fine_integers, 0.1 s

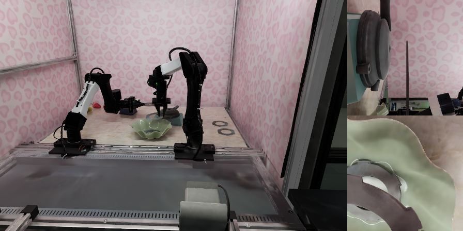R 210 -114 118, 8 3 -100, 14 -99 -1, 19. L 409 36 113, 1 -100 2, 2 2 100, 2. Camera -998 -292 536, 94 8 -33, 9 -100 0
20985,-11445,11809,-31103,-2230,-1350,1926,40895,3585,11329,15498,236,-110,187

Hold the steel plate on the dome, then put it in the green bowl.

20238,-10312,11295,-30704,-1393,-2603,808,40905,3582,11342,15497,232,-106,0
